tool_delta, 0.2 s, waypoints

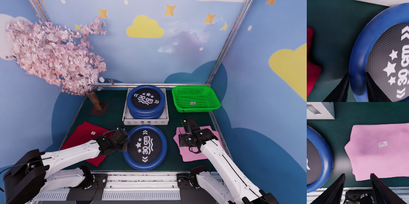R 208 681 243, 2 96 27, 100 -2 -1, 59. L -183 764 245, 18 93 33, 98 -19 0, 37. Camera 795, 1 77 63, 100 -1 0

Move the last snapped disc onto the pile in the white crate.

R502498491502502499501 L499503500498500499482
